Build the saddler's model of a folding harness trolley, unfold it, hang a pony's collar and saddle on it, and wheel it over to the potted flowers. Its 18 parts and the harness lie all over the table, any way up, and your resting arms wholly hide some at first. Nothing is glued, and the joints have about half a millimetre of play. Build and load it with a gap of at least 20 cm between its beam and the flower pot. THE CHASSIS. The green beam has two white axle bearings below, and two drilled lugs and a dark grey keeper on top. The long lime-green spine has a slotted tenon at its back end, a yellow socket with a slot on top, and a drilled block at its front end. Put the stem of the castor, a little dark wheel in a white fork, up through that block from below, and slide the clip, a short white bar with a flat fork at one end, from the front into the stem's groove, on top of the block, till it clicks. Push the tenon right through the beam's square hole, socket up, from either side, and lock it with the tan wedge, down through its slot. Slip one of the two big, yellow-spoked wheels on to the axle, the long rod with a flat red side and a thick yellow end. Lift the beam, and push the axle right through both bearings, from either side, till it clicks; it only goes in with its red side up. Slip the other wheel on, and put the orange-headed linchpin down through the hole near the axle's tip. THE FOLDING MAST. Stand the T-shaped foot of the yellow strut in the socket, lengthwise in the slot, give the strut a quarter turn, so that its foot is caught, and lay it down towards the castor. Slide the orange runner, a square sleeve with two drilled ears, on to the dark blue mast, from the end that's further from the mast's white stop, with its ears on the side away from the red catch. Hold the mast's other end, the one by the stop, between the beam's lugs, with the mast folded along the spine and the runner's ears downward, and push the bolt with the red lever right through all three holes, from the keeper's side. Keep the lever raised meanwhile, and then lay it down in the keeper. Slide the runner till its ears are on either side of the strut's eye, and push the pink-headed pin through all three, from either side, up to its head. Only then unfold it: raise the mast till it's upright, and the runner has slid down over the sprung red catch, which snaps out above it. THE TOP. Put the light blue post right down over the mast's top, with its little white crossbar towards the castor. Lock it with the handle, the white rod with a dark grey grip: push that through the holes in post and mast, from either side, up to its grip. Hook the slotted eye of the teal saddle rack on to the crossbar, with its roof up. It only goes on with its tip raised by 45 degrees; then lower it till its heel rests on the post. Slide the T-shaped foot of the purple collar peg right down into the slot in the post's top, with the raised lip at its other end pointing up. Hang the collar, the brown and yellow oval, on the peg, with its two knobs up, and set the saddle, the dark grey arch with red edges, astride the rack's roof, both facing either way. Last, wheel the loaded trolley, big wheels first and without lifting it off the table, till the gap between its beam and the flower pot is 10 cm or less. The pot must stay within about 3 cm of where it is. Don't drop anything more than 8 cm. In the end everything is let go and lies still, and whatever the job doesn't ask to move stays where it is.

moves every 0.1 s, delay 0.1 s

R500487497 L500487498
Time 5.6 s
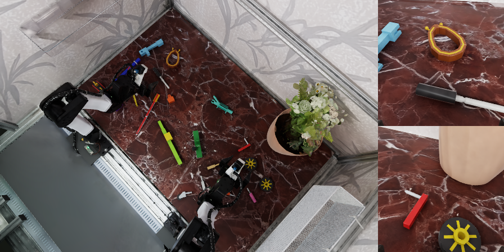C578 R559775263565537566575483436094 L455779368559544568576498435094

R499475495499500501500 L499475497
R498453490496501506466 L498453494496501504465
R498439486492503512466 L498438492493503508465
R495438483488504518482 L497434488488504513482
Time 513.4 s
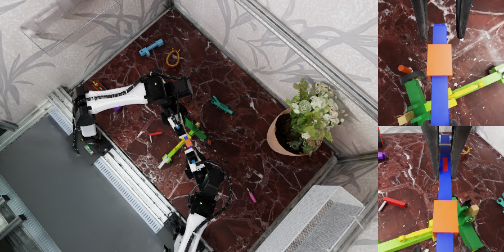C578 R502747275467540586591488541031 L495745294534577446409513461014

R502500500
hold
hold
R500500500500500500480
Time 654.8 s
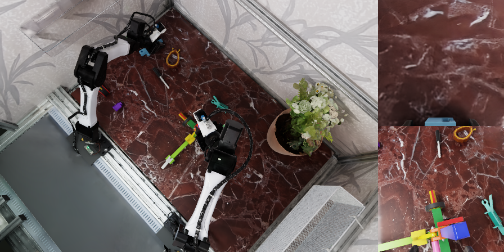C578 R512727296465569564586497551036 L466791419560570539555500416044

L504498503
L504498502
L503498501
L502498500
L501498501
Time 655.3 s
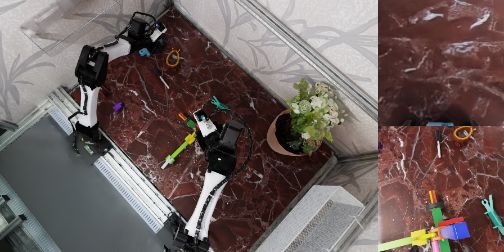C578 R512727296465569564586497551036 L467791420559570539555500416044

hold
hold
hold
L499500499500500501460
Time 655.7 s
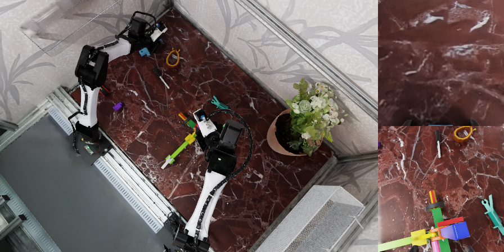C578 R512727296465569564586497551036 L468791420559570540555501416044

L499500500500500500460
L500499500500501500476
L500499500500501500480
L500499500500501500480
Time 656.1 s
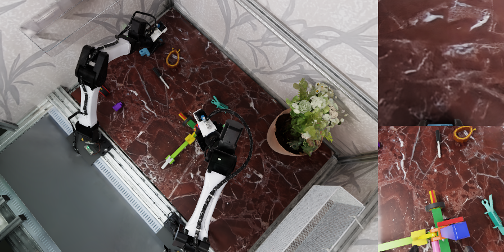C578 R512727296465569564586497551036 L467791420559570539555500416020

L500499500500500500480
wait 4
L500494500
L500488500
L500482500
L500476500
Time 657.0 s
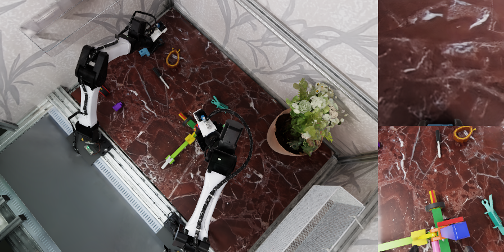C578 R512727296465569564586497551036 L467791420559571538555500416020

L501468490
L501461480
L501458468503502498490
L502461459503504498490
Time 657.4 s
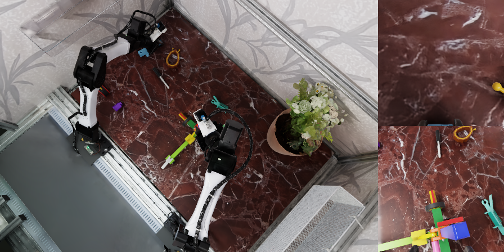C578 R512727296465569564586497551036 L467788416558573537554499416020

L501468457503505498490
L500477455502506499490
L501481455503507498490
L502480455504507498490
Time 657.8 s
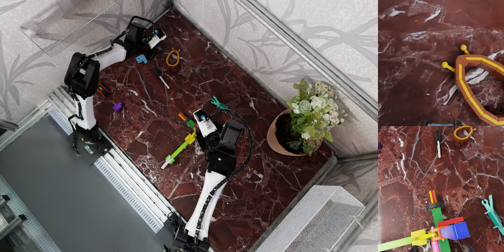C578 R512727296465569564586497551036 L467782402559573533551498414021

L503480455505508497490
L505480456505509496490
L504481457506509496490
L504485457505509496490
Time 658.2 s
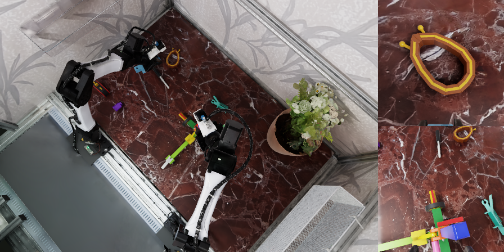C578 R512727296465569564586497551036 L466780387561574528545498411021

L504487455505508496490
L504488455505508496490
L504490455505508495490
L503491457505508495490
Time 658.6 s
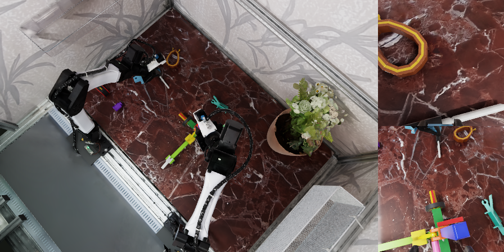C578 R512727296465569564586497551036 L467780372563574523537498407021

L503493458504507495490
L503496458504507496490
L503498458504506496490
L502500460504505496490
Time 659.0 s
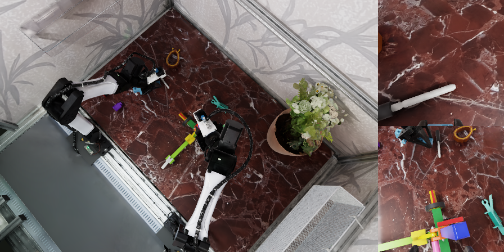C578 R512727296465569564586497551036 L467782356565574518528498404021

L501498476504502496490
L501499482504500495490
L502500486504499495490
L501502483503499496490
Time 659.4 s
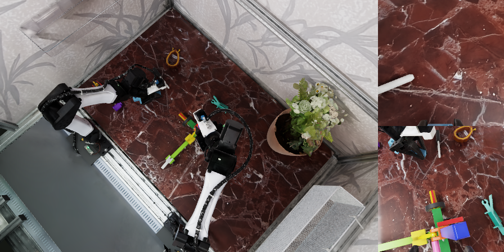C578 R512727296465569564586497551036 L467785346566573514523498403021

L502500485503500496490
L502499492504499495490
L502499497504498495490
L502499498504498495490
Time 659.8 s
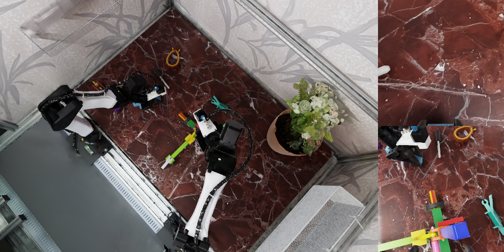C578 R512727296465569564586497551036 L467788341567573513522498402021

L502500500503498496490
L501503500503498497490
L500504501502498498490
L499506500
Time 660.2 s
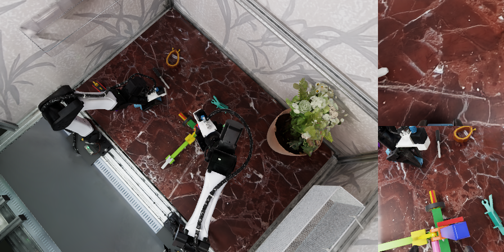C578 R512727296465569564586497551036 L468789340568572515522500402021

L499507500
L499505500
L499503500
L499500500502499498490
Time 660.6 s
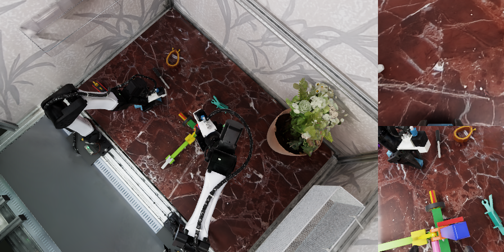C578 R512727296465569564586497551036 L468791340568572515523500403021

hold
hold
L498501499
hold
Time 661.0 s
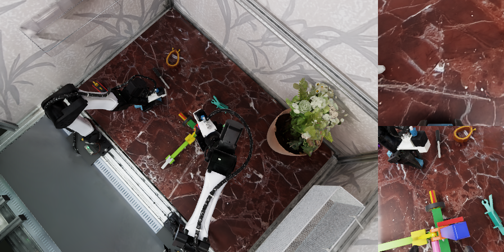C578 R512727296465569564586497551036 L468791340568571516523500403021

hold
L501497501
L501498500
hold
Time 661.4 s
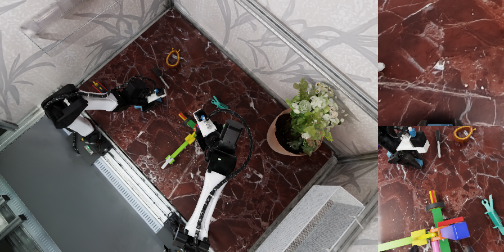C578 R512727296465569564586497551036 L467791340568571517523501403021

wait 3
L500499500
L500501500
L500501500500500499521
L500500500500500499521
L500500501500500500518
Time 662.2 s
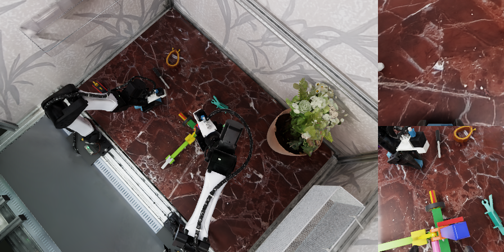C578 R512727296465569564586497551036 L467791340569570517523501403031

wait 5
L497498500
L494495500
L492493499
L491491498
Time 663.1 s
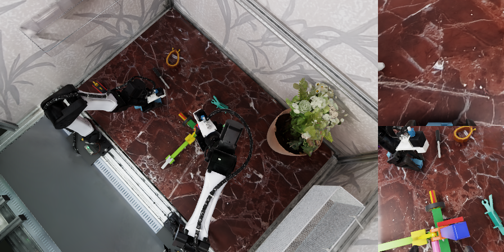C578 R512727296465569564586497551036 L467790340569570518524501403040

L489493496
L488496494
L487498493498502502500
L487498493497502503500
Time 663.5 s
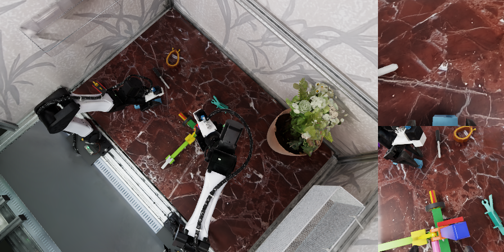C578 R512728296465569564586497551036 L465786341570569519525502403040

L487497492496501506500
L488494491494501510500
L489491492492500515500
L490487495492500520500
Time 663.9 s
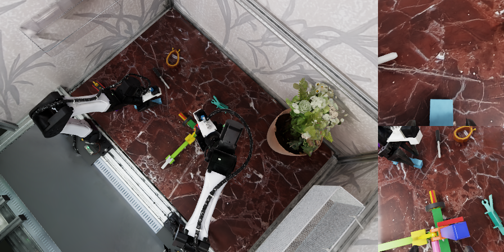C578 R512728296465569564586497551036 L462784339566573516525499403040

L486490495491499524500
L481496492490499528500
L476503490489499531500
L474509489488499533500
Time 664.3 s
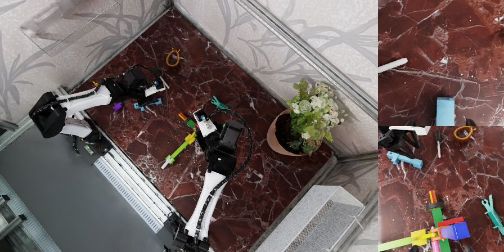C578 R512728296465569564586497551036 L463776341554583513526498403040

L473509489489499533500
L474507489490499533500
L474505490491500532500
L474505491491500532500
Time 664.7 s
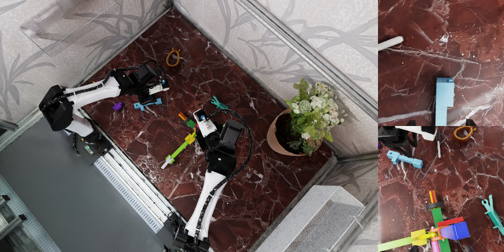C578 R512728296465569564586497551036 L461776340530595506526498404040

L474505491491500533500
L474505491492501533500
L474506490493501532500
L473506490493502532500
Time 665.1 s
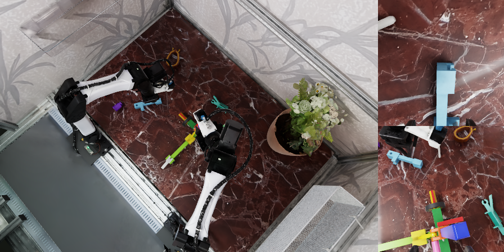C578 R512728296465569564586497551036 L460776340506600500525498403040

L473506492494501529500
L475505493495501526500
L477503493496501519500
L481500493497501514500
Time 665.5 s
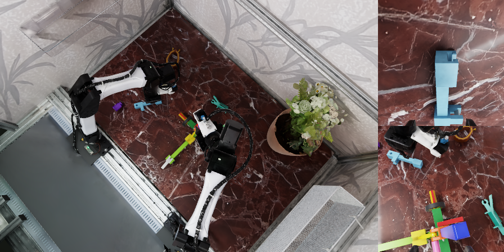C578 R512728296465569564586497551036 L457778339485599496524500403040

L484499494498500510500
L487499495498500508500
L488500496498500508500
L489500496498500507500
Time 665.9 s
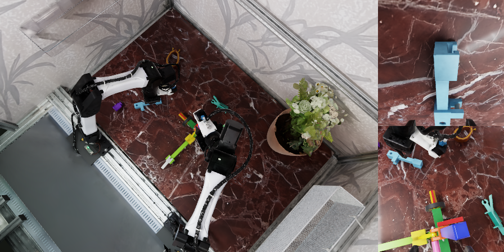C578 R512728296465569564586497551036 L455778339481598496523500403040

L490500496498500507500
L493501496498500505500
L496500498
L498500499
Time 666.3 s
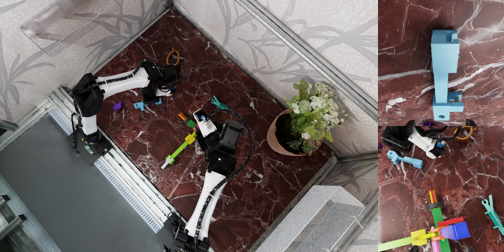C578 R512728296465569564586497551036 L453778338476597494523500403040

hold
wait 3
L499504500
L498509500499499499500
L497513500
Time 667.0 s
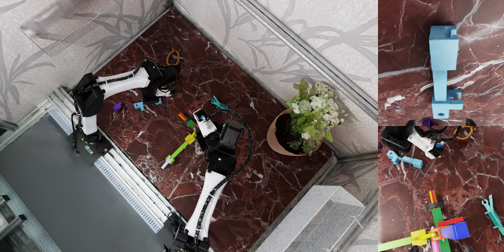C578 R512728296465569564586497551036 L453778338475597494523500403040

L496516499
L496517498
L497518499
L497518500
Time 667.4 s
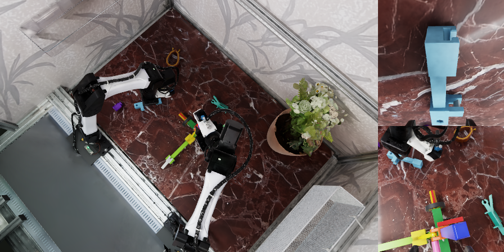C578 R512728296465569564586497551036 L452782337474596494523500403040

L497518500
L497518500
L497518500
L498515501
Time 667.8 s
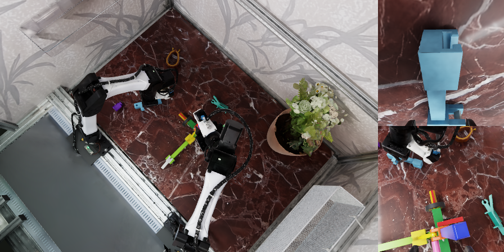C578 R512728296465569564586497551036 L451786336474596494523500403040

L498514501
L497513502
L496513501
L496513501
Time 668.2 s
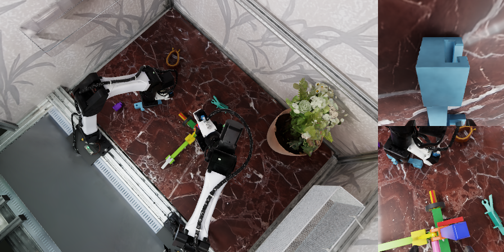C578 R512728296465569564586497551036 L450788337475597494524500403040

L497512500
L497510500
L497508500
L497506500
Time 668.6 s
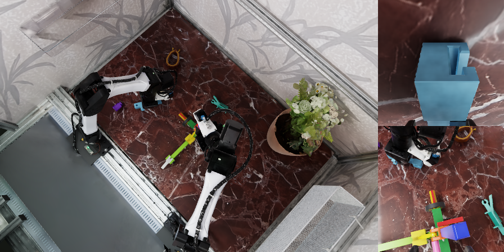C578 R512728296465569564586497551036 L450790337475597494524500403040

L497506500
L497506500
L497505500
L499503499
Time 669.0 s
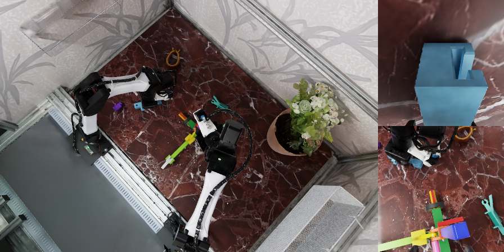C578 R512728296465569564586497551036 L449791337475597494524500403040

hold
hold
hold
L500499500501500500460
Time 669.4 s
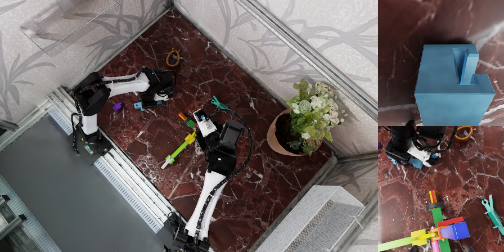C578 R512728296465569564586497551036 L449792337475597494523500403040

L500499500501500500460
L500499500501500500482
L500499499500500500487
L500499499500500500487
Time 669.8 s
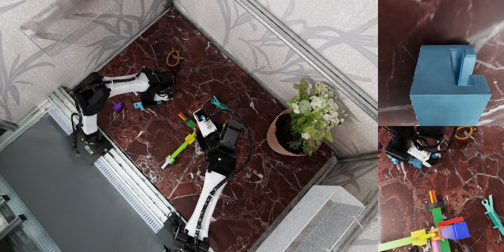C578 R512728296465569564586497551036 L449792337475597494523499403013

L500499499500499500487
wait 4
R501493496501502497500 L500496500
R501487491503505494500 L500493500
R501483482506510490500 L500489500
R500478475510514486500 L500486500
R498477474515517485500 L501482501
R500479478518519485500 L503480502
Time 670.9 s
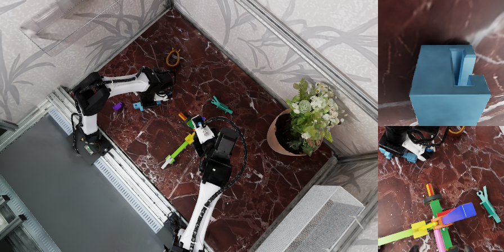C578 R511726289475569568589489544036 L448791336474596493524499403014

R504486483519521487500 L506477501500501493490
R506489487520522489500 L508475499499501489490
R507491491522522491500 L514467495498503483490
R508490493523522493500 L518463491496504479490
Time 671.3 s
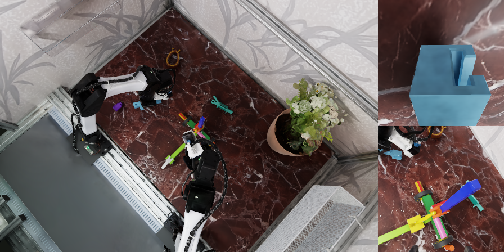C578 R508726280494561579592473528036 L450787336478597493524498403014

R509487498522520495500 L522460486495505477490
R511484502520517497500 L526460483495506476490
R511483505517514498500 L523467485495506481490
R510483505513510498500 L526466484495507481490
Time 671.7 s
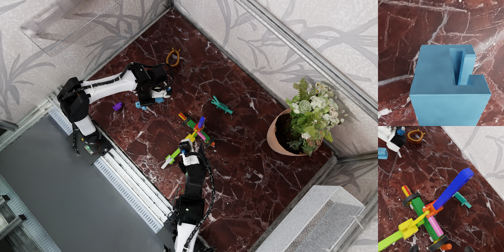C578 R508728277508550586594466510036 L455776333498600490520491402014

R507483505510507498500 L529463484495507480490
R505484504508505499500 L530461485497507480490
R503487502507503499500 L533456485497508478490
R502488501506503499500 L534454484497508477490
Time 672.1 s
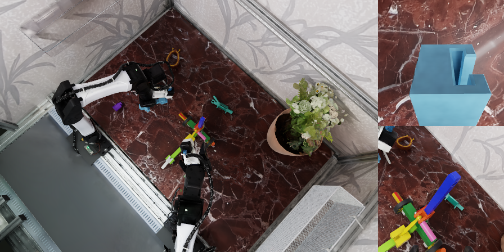C578 R509727278513545588594465503036 L460769329511598486514484402014

R502491501505502499500 L532457485497508478490
R501494501503501499500 L532455483497509478490
R501498500 L533453482497509477490
L533453483498509478490
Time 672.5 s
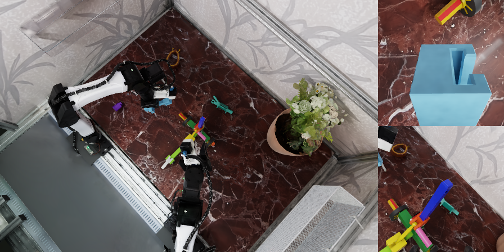C578 R510724278516541590593464500036 L467760324525595481506479403014

L534452483498510477490
L536449483498510475490
L534452484498510476490
L535449483499511475490
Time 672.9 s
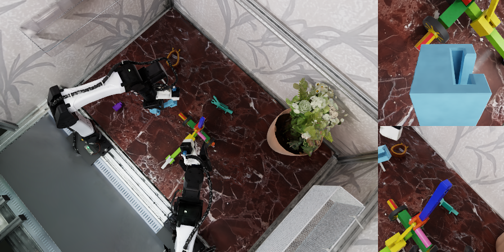C578 R510724278516540590593464500036 L474751320537590475497475403014

L537446482499511473490
L535448484499511474490
L536447483499512473490
L536444482499512473490
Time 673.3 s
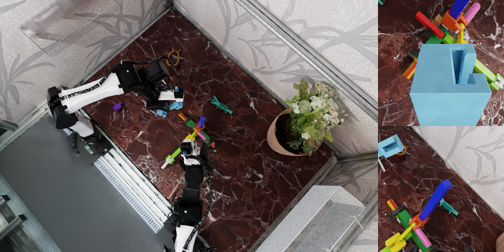C578 R510724278516540590593464500036 L482742315548582469486473405014

L534448483500512474490
L535448483500513474490
L536449483499513473490
L533454485499512476490
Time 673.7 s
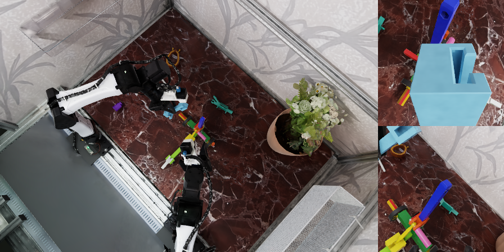C578 R510724278516540590593464500036 L489731310558573464474474407014

L535454483499514475490
L536453482500515474490
L531458485500513476490
L531456484500514474490
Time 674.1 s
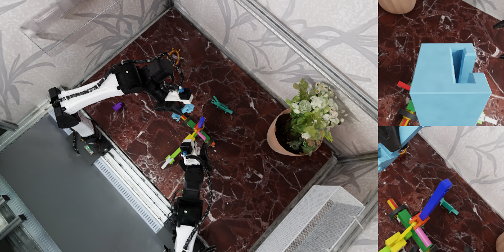C578 R510724278516541590593464500036 L497723306565562456462477411014

L532453483500515472490
L528458486501513475490
L527458485502515474490
L525459486502515474490
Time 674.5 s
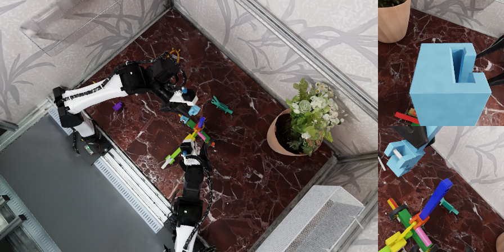C578 R510724278516541590593464500036 L503716302569552449451481415014

L523462488502514475490
L520466487502515474490
L518468488502516473490
L515471490502513477490
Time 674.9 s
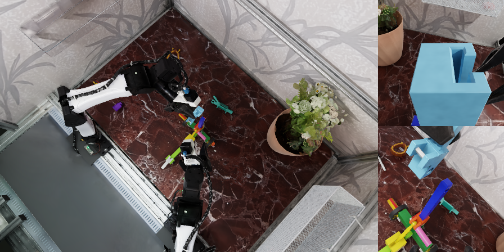C578 R510724278516541590593464500036 L508711299570541442441488420014

L511478493502512479490
L508483496502511481490
L506488497503509484490
L506493497503507487490
